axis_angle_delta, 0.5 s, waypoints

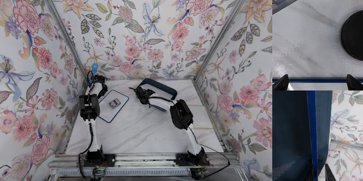R 476 -81 123, 73 -49 -48, 39 -28 88, 18. L 504 403 52, 23 36 -90, 85 -52 1, 94. Camera -124 61 886, 64 0 -77, -1 -100 -1

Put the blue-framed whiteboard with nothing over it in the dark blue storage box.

right position: 0.2 -0.1 -1.4; rotation: 0.49 0.86 0.12 12.9; gripper: 4.2
